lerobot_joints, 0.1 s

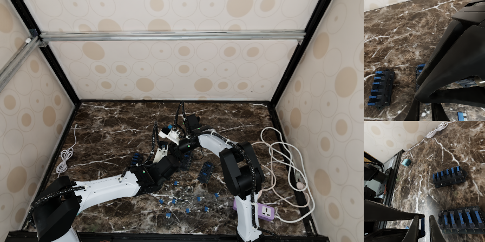R joints 23 118 83 -34 -62 -29, 342 3 127, -19 88 -43, 83 -9 -55, 15. L joints -56 102 65 -19 -37 -31, 319 10 116, 75 -3 -66, -17 -97 -14, 15. Camera -100 -74 929, 62 -1 -79, -2 -100 -1
{"right_j1.pos": 23.5, "right_j2.pos": 118.3, "right_j3.pos": 83.2, "right_j4.pos": -33.7, "right_j5.pos": -62.1, "right_j6.pos": -29.1, "right_grip.pos": 16, "left_j1.pos": -56.2, "left_j2.pos": 102.4, "left_j3.pos": 64.6, "left_j4.pos": -18.6, "left_j5.pos": -37.0, "left_j6.pos": -30.8, "left_grip.pos": 16}

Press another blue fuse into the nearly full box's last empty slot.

{"right_j1.pos": 23.5, "right_j2.pos": 118.1, "right_j3.pos": 83.0, "right_j4.pos": -34.0, "right_j5.pos": -62.5, "right_j6.pos": -29.0, "right_grip.pos": 16, "left_j1.pos": -56.2, "left_j2.pos": 102.4, "left_j3.pos": 64.6, "left_j4.pos": -18.5, "left_j5.pos": -37.0, "left_j6.pos": -30.8, "left_grip.pos": 10}
